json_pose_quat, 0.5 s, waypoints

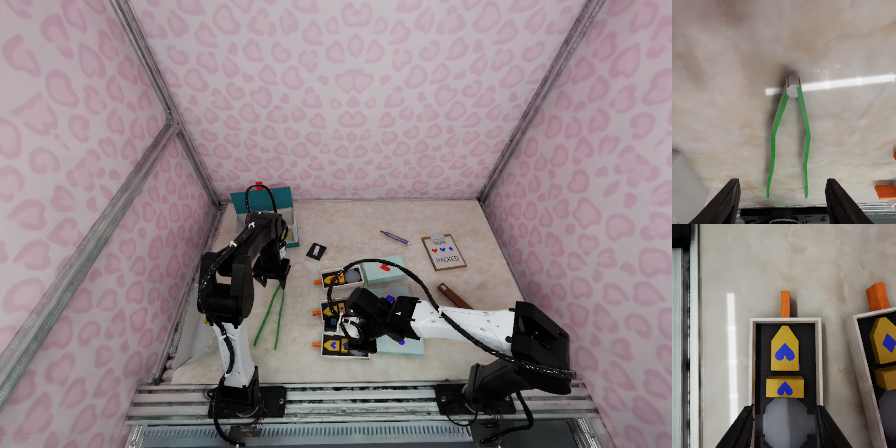R 139 32 77, 2 49 -87, 100 -5 0, 41. L 313 265 74, -27 4 -96, -12 -99 0, 58. Camera -112 66 893, 64 0 -77, -1 -100 0
{"right": {"position": [0.139, 0.032, 0.077], "rotation": [0.177, -0.701, -0.666, -0.183], "gripper": 0.041}, "left": {"position": [0.313, 0.265, 0.074], "rotation": [0.011, -0.989, 0.061, 0.138], "gripper": 0.058}}

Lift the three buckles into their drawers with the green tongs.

{"right": {"position": [0.140, 0.032, 0.077], "rotation": [0.177, -0.700, -0.667, -0.184], "gripper": 0.040}, "left": {"position": [0.287, 0.263, 0.056], "rotation": [0.015, -0.976, 0.065, 0.207], "gripper": 0.059}}
